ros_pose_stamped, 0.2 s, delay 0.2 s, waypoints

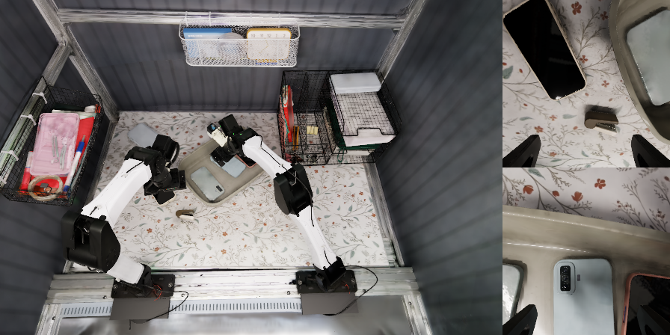R 495 50 63, 35 38 -86, 75 -67 1, 88. L 300 231 133, 13 4 -99, 17 -98 -1, 83. Camera -117 -31 992, 50 -3 -87, -3 -100 2
right_pose: {position: {x: 0.4945, y: 0.0498, z: 0.0635}, orientation: {x: -0.879, y: -0.396, z: -0.247, w: 0.104}}
right_gripper: {position: 0.0880}
left_pose: {position: {x: 0.3003, y: 0.2308, z: 0.1330}, orientation: {x: -0.994, y: -0.087, z: -0.067, w: 0.012}}
left_gripper: {position: 0.0834}

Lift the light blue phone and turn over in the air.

right_pose: {position: {x: 0.4900, y: 0.0538, z: 0.0487}, orientation: {x: -0.876, y: -0.408, z: -0.234, w: 0.104}}
right_gripper: {position: 0.0883}
left_pose: {position: {x: 0.2996, y: 0.2312, z: 0.1333}, orientation: {x: -0.994, y: -0.087, z: -0.066, w: 0.011}}
left_gripper: {position: 0.0827}
